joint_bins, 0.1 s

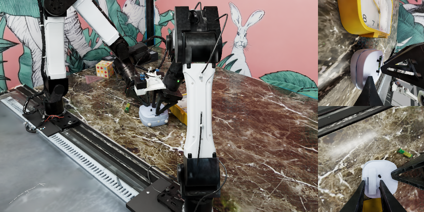R joints 46 117 88 -61 -26 -108, 212 23 60, -32 30 -90, 46 88 13, 30. L joints -17 97 43 -22 54 -10, 225 87 49, -13 -81 -57, -20 -54 82, 0. Camera -406 -567 579, 62 59 -51, 69 -73 0

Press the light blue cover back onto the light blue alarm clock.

128 128 126 129 129 129 84 128 128 127 129 128 127 0
